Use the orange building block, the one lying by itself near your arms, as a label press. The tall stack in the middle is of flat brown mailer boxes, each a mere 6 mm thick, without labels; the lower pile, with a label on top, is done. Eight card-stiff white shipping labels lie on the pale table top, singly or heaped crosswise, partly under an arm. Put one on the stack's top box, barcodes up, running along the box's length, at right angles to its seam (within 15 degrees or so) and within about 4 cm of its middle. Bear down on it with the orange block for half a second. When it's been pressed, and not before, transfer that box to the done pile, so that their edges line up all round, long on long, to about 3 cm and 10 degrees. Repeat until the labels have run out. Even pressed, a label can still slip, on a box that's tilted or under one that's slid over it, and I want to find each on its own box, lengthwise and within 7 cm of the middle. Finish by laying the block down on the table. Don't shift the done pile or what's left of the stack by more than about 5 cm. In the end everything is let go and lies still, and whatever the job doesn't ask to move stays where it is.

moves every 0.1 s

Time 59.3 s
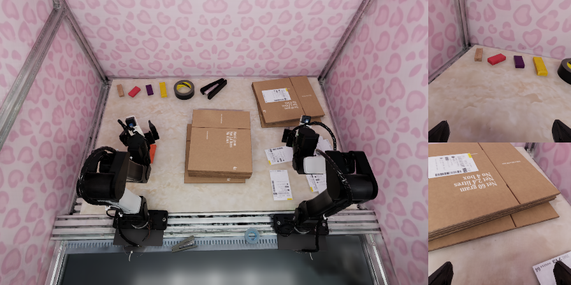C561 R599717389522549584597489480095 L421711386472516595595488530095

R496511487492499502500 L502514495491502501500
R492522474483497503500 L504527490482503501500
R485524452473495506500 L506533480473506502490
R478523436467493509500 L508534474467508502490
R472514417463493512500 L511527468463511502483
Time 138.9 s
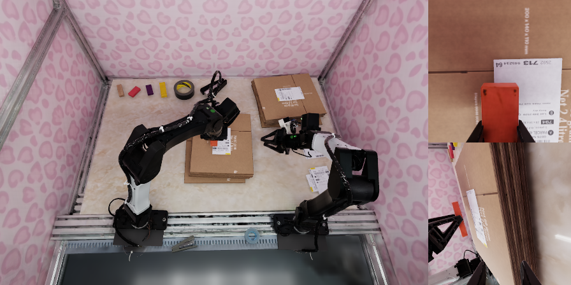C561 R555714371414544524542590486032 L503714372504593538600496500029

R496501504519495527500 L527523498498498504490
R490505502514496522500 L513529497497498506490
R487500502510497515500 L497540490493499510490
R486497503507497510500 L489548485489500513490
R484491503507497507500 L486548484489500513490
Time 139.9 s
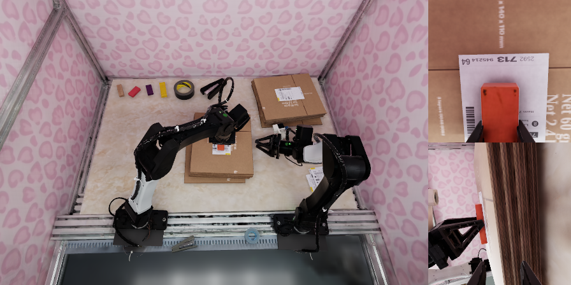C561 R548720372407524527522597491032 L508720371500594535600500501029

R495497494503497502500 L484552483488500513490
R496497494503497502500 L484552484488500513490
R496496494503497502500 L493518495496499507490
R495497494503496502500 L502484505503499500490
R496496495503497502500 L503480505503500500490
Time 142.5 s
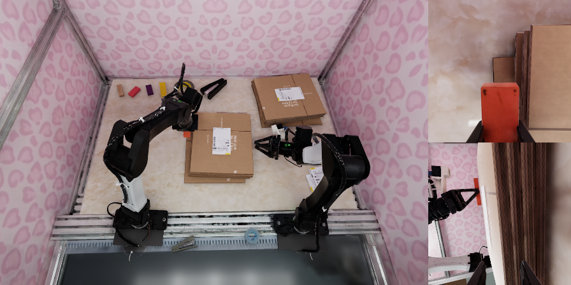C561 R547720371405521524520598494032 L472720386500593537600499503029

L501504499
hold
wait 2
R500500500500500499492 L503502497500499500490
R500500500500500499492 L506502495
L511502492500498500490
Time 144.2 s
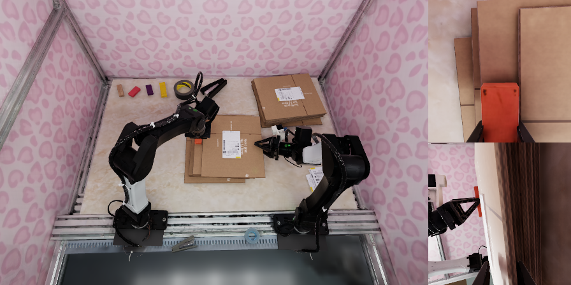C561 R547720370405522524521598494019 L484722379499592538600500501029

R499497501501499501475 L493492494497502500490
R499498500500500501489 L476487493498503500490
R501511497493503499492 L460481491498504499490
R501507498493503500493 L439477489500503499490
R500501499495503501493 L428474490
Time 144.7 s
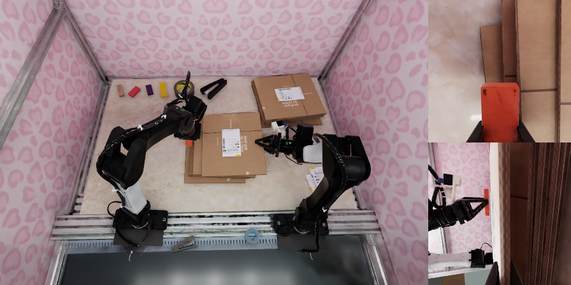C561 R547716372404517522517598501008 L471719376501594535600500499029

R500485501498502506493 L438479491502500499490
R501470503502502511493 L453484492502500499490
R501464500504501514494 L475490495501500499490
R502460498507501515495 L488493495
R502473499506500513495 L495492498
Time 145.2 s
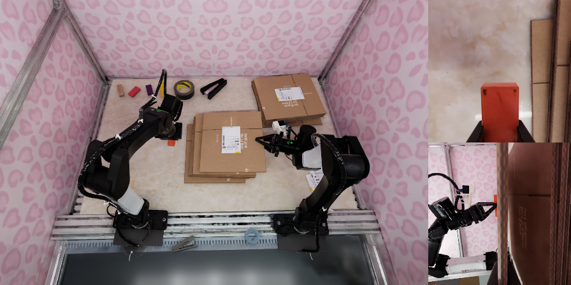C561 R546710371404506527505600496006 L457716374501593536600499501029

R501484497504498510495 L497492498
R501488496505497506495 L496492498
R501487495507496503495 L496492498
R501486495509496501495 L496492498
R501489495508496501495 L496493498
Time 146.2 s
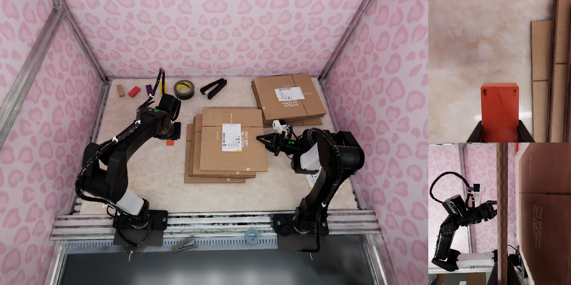C561 R546706371403498525498600500006 L456714373501593537600498501029

hold
hold
R500502501
R500502501
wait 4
R505501508499505500495
R509500514499510500495
R520499525499519500495
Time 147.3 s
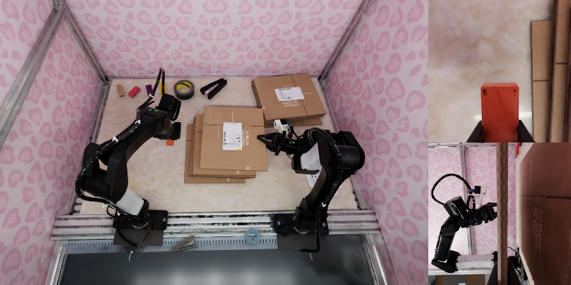C561 R547706372404498529498600500006 L456714373501593537600498501029

R528498533499526500495
R538496541500533500495
R544494546501538500495
R548492547502540499495
R550489547503541499495
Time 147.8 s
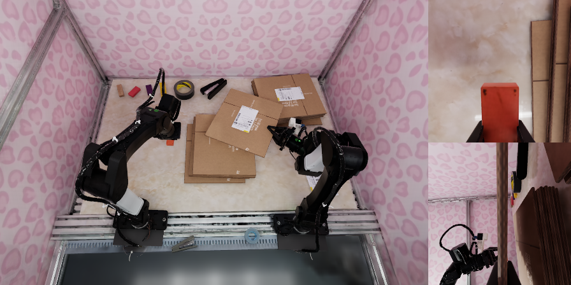C561 R561708386423501564499600497006 L456714373501593537600498501029

R552488545503541498495
R554486544504541498495
R556484543504541498495
R557481542506541498495
R556482540506541498495
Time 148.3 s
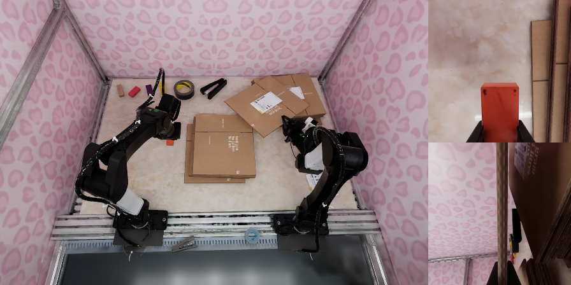C561 R581709400463504593500600495006 L456714373501593537600498501029

R555484538505541498495
R548488535504537498495
R543491533504534498495
R533494527504526499495
R524496523504519499495
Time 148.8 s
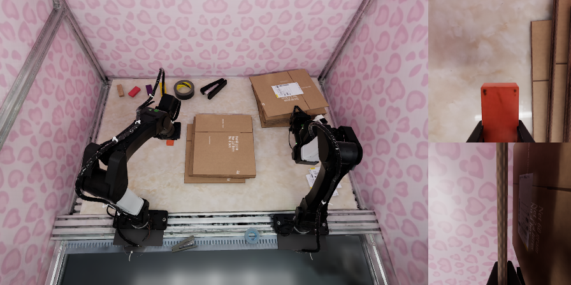C561 R596709412502504600501600496006 L456714373501593537600498501029

R512503515503511500495
R504507511503505500495
R499510507502502500495
R497507507503500500495
R497509506500500500514
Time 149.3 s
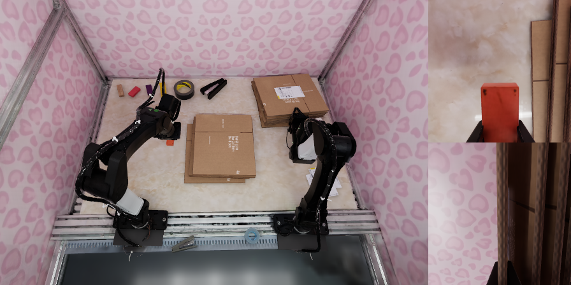C561 R598716414508506599501600494007 L456714373501593537600498501029

R498516505496500500505
R498513501491500501521
R497505499487500501514
R497506498484500501510
R497515497480500502500
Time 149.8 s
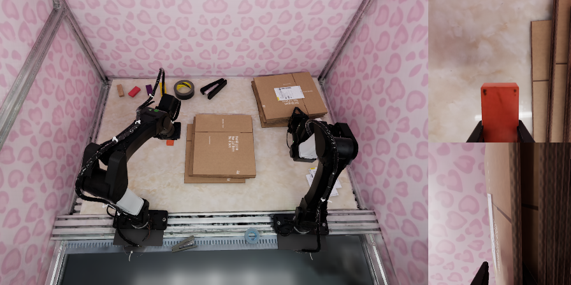C561 R598719414508516598500599484027 L456714373501593537600498501029

R497519494475500502500
R496523491469500503500
R496520489466500504500
R496517487465500504500
R495511485469499503500
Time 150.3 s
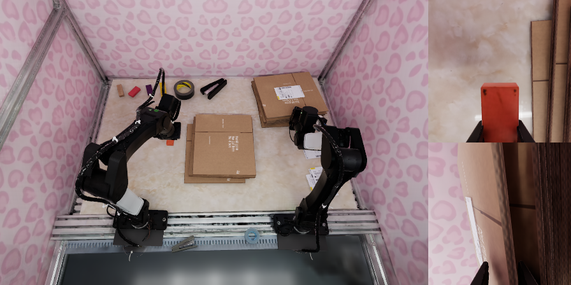C561 R599719414508542590496591458027 L456714373501593537600498501029

R494506483473499503500
R493505474477499502500
R493503467480499502500
R496506454477500499505
R500508444474500496505
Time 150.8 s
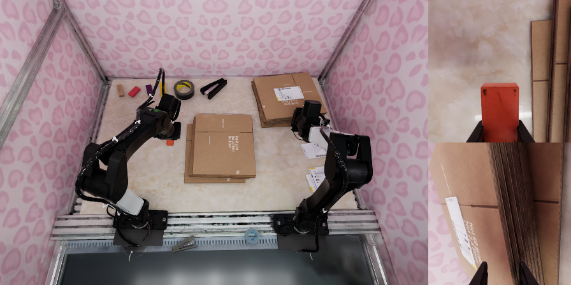C561 R598719405508563577494578437030 L456714373501593537600498501029

R514506428464501488523
R527502415456502480521
R538495415450501473540
R543488419448499469532
R542491432450497469529
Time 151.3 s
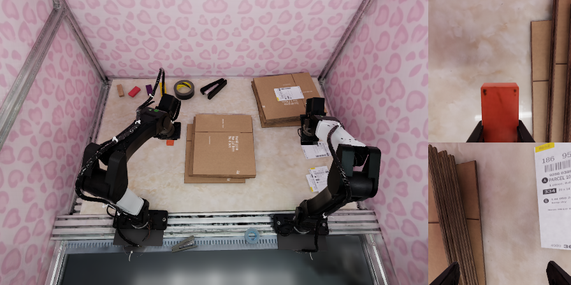C561 R607716382527587541507541409085 L456714373501593537600498501029

R538498440451496471513
R527507459461496479507
R517507475473497486500
R510499486485498491500
R507492491492498494500
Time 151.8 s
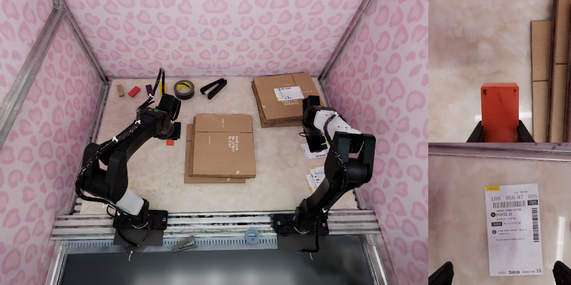C561 R615718373543590512514506401094 L456714373501593537600498501029

R505490493495499495500
R504491494496499496500
R504491495496499496500
R504491496497499496500
R503493497497499497500
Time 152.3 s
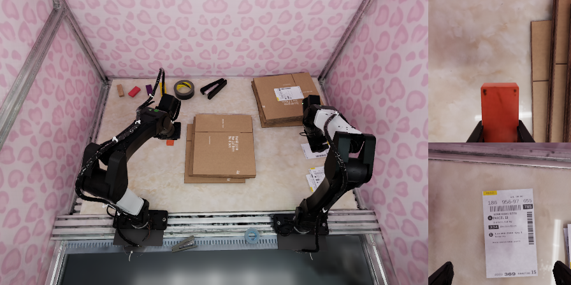C561 R616717372545589510514503401094 L456714373501593537600498501029

R502496497498499498500
R500497498
hold
hold
hold
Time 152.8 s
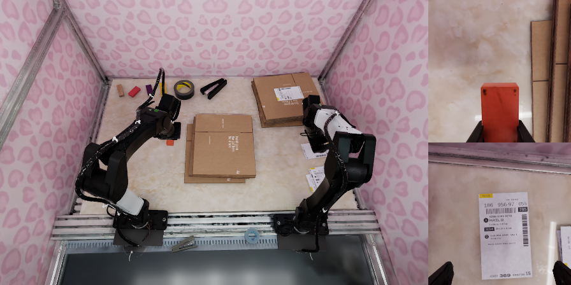C561 R617716371546588508515501401094 L456714373501593537600498501029

R499499501
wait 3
R502502505502498500500
R505505510504497500500
R511515509505496500500
R516524506504496500500
R516533499501497500500
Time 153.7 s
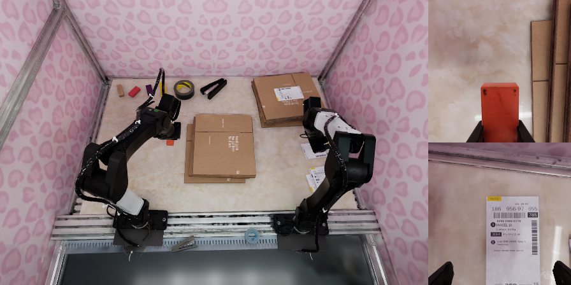C561 R619720373547587512520503402094 L456714373501593537600498501029

R515534498
R508533498500499501500
R504532497498500502500
R501528497498501502500
R501525496498501502500
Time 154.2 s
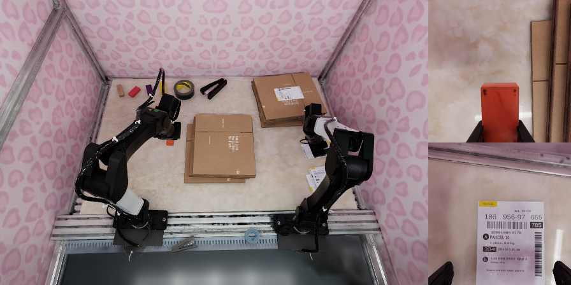C561 R621727372547587513521503402094 L456714373501593537600498501029

R501524494498501502500
R501523494498501502500
R500522493497501502500
R501519493497501503500
R501517493497501503500
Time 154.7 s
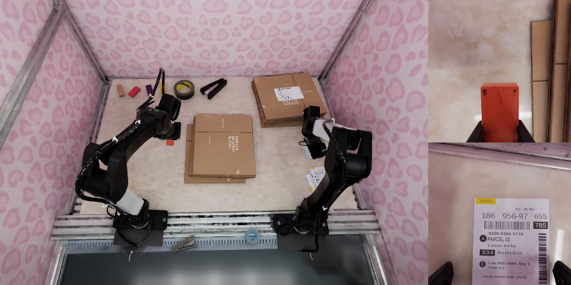C561 R621731372547587513521503402094 L456714373501593537600498501029

R500515493497501502500
R500515492497501503469
R500515492497501503469
R499516491496501503483
R499513491496501502500
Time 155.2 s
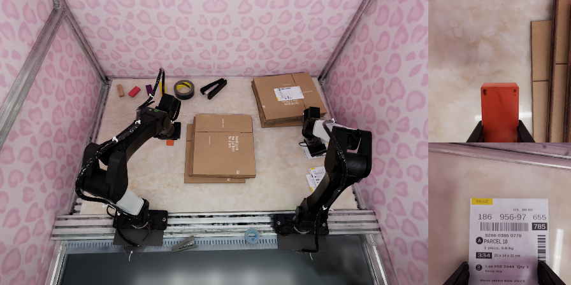C561 R622732371547587513521503402064 L456714373501593537600498501029

R498505489495501502500
R497500487493501503500
R489486488494497503500
R480474488494494503500
R462462495496486502500
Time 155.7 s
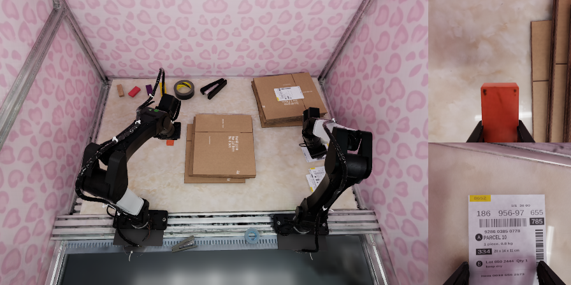C561 R621731368546589508522497402064 L456714373501593537600498501029

R446454503500480502500
R433455508502475502500
R430460506501473502500
R427468506501470502500
R425473508502468502500
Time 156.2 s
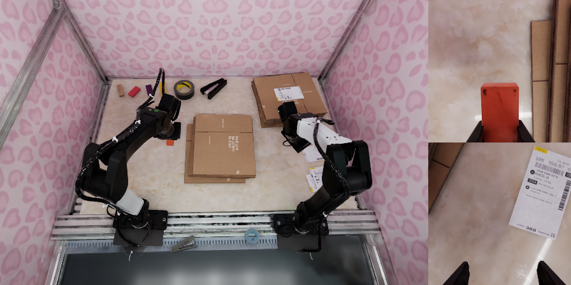C561 R592716372538589526557499418064 L456714373501593537600498501029

R422480509502465502500
R419484510503463502500
R418488509503462502500
R417489509503462502500
R417491510503465503500
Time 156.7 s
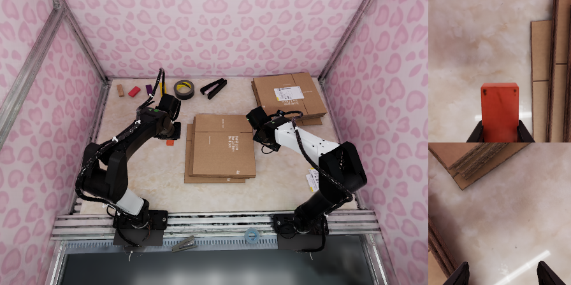C561 R560713374521589540590499456064 L456714373501593537600498501029

R417494510502467502500
R418499508501472502500
R418500507500475502500
R420499507501479502500
R423499506501481502500
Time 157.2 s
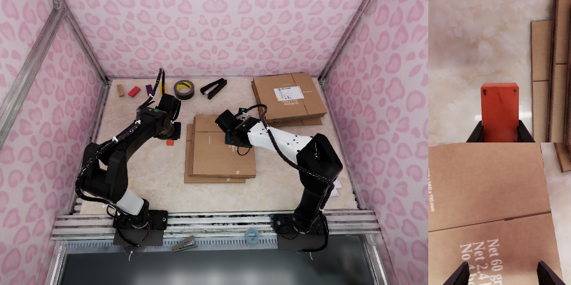C561 R531714376507589545599499487064 L456714373501593537600498501029

R440498504501486503500
R456498503501490503500
R476497502501495502500
R486496503501497502500
R491496502
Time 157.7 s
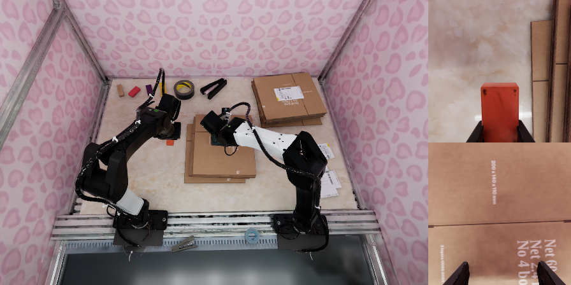C561 R516714377500589546600500500064 L456714373501593537600498501029

R492497501
R492497501
R492497501
R493497501
R494498501
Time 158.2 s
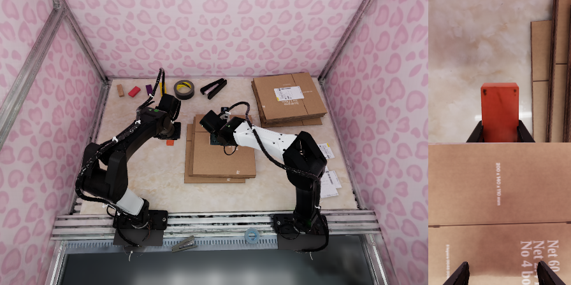C561 R515714377499589546600500501064 L456714373501593537600498501029

R496500500
R498501500
hold
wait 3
R508497499499504499500
R515493497499507499500
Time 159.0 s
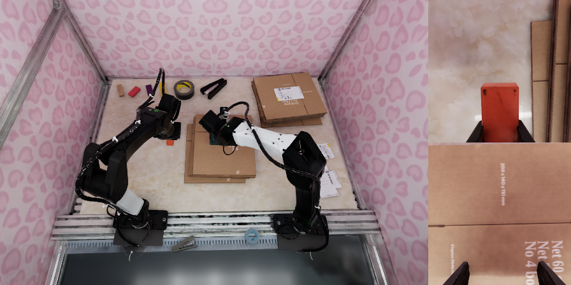C561 R514714377498589546600501502064 L456714373501593537600498501029

R537489496499517499508
R557484496500525500508
R580482495501533500514
R596480495502538500510
R601482494502539499514
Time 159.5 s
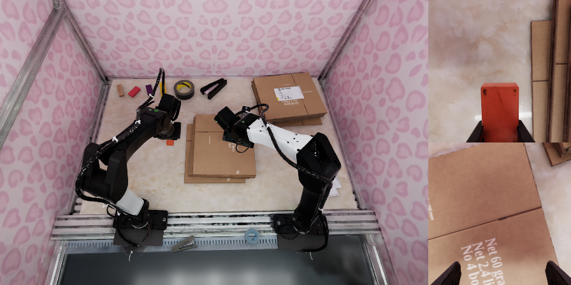C561 R532712376509590543597502476080 L456714373501593537600498501029

R599486492501539499509
R596492491501538498510
R595495491502537498506
R595501490502536498500
R594504490503536498500
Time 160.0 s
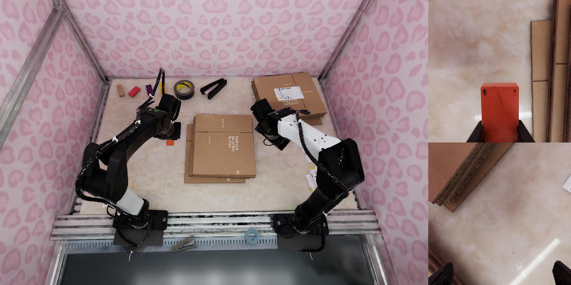C561 R572711375529590533571503430093 L456714373501593537600498501029

R593506490503536497500
R591507490502535497500
R587507490502534497500
R585509489501533496500
R566511488499525496500
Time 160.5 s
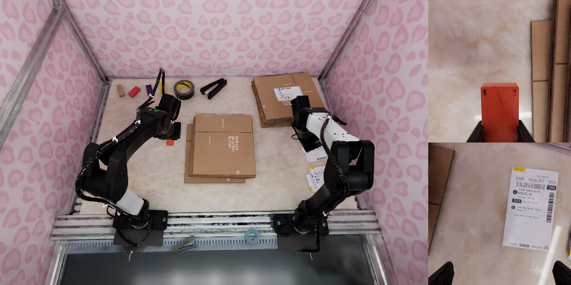C561 R607714372541589518532504405093 L456714373501593537600498501029

R548510488497519497500
R526502493499510497500
R513497496500506497500
R508495497501503497500
R507495497500503497500
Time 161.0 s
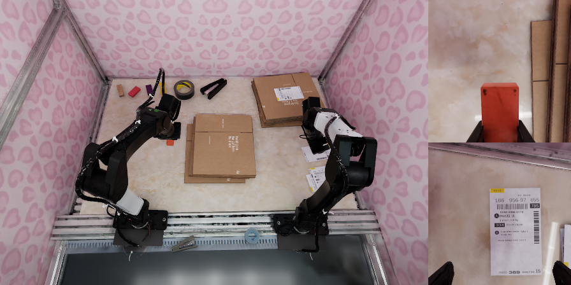C561 R615717371543589512522502402093 L456714373501593537600498501029

R507495496500503497500
R506495496500503497500
R505496496499502498500
R504497496
R503497497
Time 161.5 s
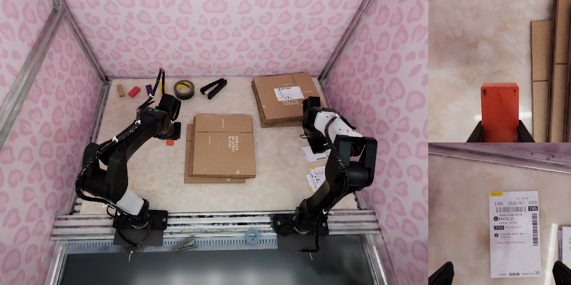C561 R616716371545589511521502402093 L456714373501593537600498501029

R502499497
R501499498
hold
hold
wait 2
R503503504503498500500
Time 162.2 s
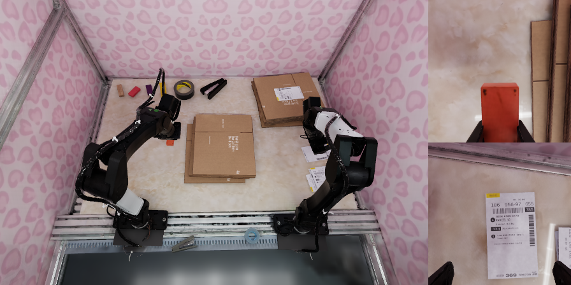C561 R616716370545588510520501402093 L456714373501593537600498501029

R506506508505497499500
R512517506505496499500
R515527501504495499500
R514533497502496500500
R510535497502497500500
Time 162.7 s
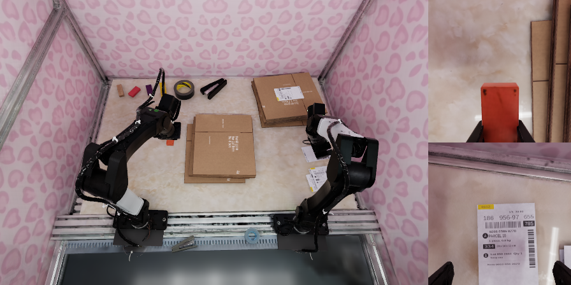C561 R622723368547588512520503402093 L456714373501593537600498501029

R503532499501497501500
R499531499499497501500
R497527499498497502500
R497523498498498502500
R496520496498498502500
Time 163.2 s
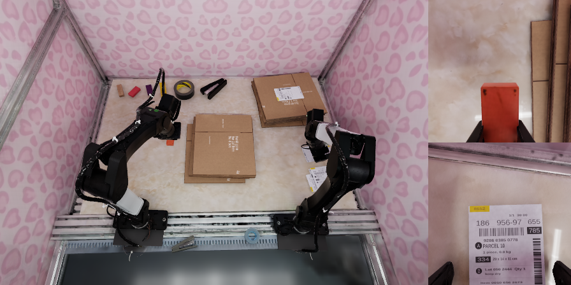C561 R623730368547587513521503402093 L456714373501593537600498501029

R496518495497498502500
R496516494497498502500
R496513495497498502500
R496512495497498502500
R496512495497498502500
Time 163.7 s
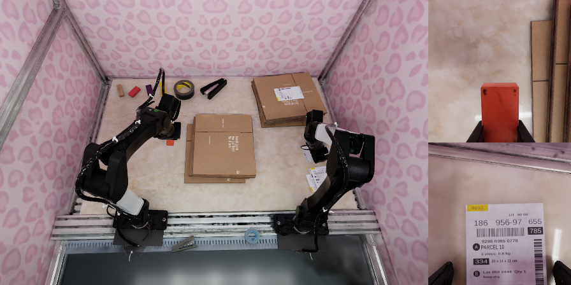C561 R623732368547587513521503402093 L456714373501593537600498501029

R496512495497498502500
R496510496498498502500
R496508497498499502500
R496509496498499502500
R496508495497499502500
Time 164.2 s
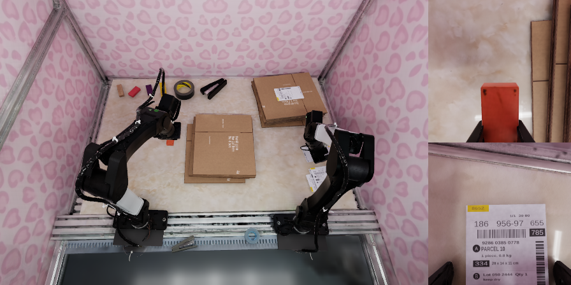C561 R623732368547587513522503402093 L456714373501593537600498501029

R496508495497499502500
R495508495498500503500
R495508495498500503500
R496508496498500503500
R496507496498500503500
R496507496498500503500
R496507496498500503500
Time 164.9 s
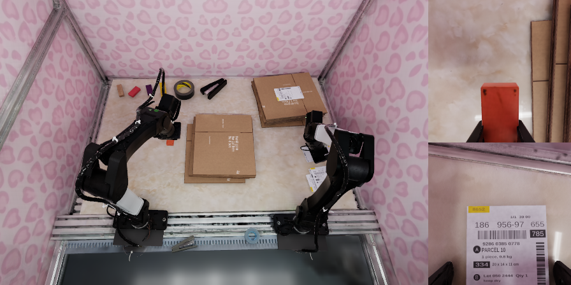C561 R623732368548587514522503403093 L456714373501593537600498501029

R496506495498500503470
R496504495498500503470
R495505494497500503483
R495505492496500503490
R494499489494500504490
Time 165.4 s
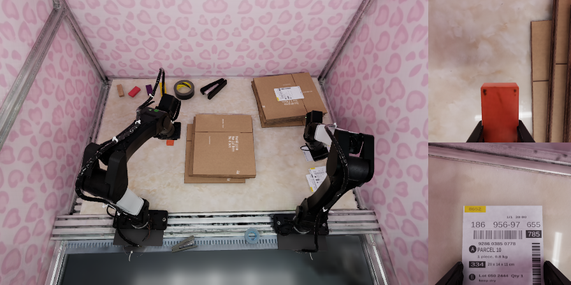C561 R623732368548586514522503403074 L456714373501593537600498501029

R493493485493500504490
R490477484492499504490
R487462484492497504490
R472450489494491503490
R460442500500486501490
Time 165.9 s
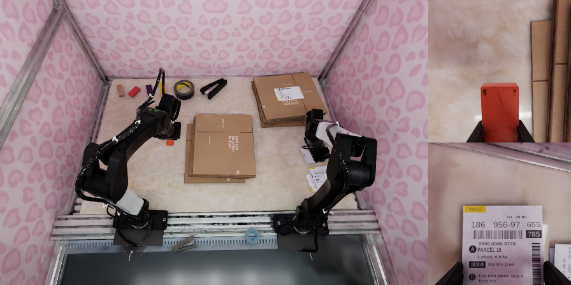C561 R618726363543590507527495404074 L456714373501593537600498501029

R442441510503478499490
R433445512504475499490
R428453514505471500490
R426457515506470500490
R423465515506466501490
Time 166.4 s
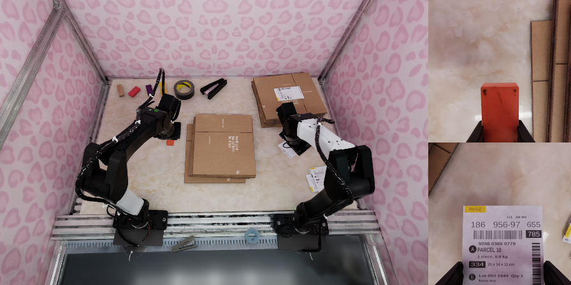C561 R592714368537590523558497419074 L456714373501593537600498501029

R419469517507464501490
R418474516507462501490
R416477517508462502490
R416480517507464502490
R415484517506466502490
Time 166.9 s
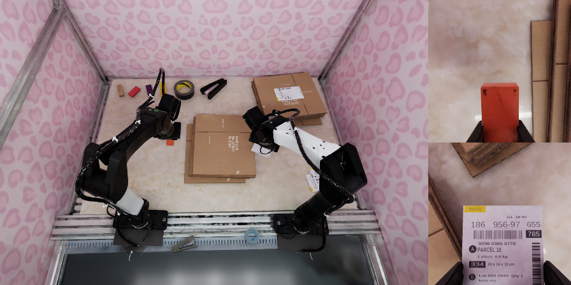C561 R556711371518591538593497462074 L456714373501593537600498501029

R415485517506471503490
R414485516506474503490
R416485515506478504490
R418484514506480504490
R436484513506486504490
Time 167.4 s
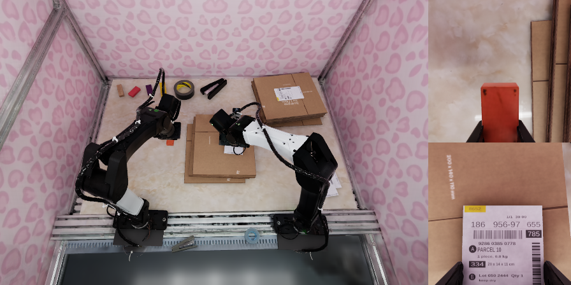C561 R526713374505591542600497493074 L456714373501593537600498501029

R451482512506491504490
R473481509505496504490
R485481508505498504490
R492481505505499503490
R493482505505500503490
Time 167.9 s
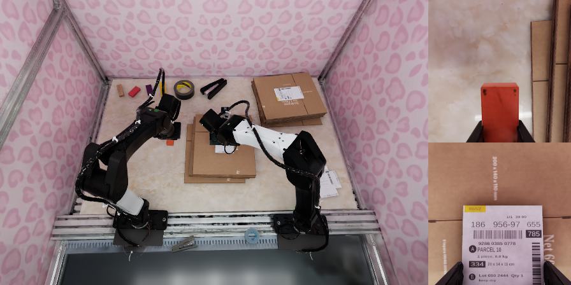C561 R515713376501590543600498501074 L456714373501593537600498501029

R493482505505500503490
R493482505505500503490
R493482505504500503490
R495484505504500502490
R498488503503500502490
R502493501
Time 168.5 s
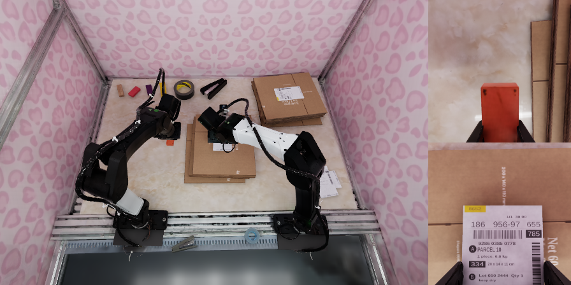C561 R513710377499589545600501502074 L456714373501593537600498501029

R502495500
R502495500
R502498500
hold
R501503500
